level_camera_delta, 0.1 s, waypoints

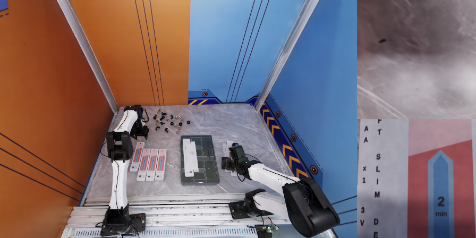R 293 834 395, 7 84 53, 99 -1 -12, 94. L -277 814 572, -1 100 -7, 100 0 -3, 65. Camera 847, -2 74 67, 100 3 0

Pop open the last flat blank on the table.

R498504505503500501501 L500506498497501499501
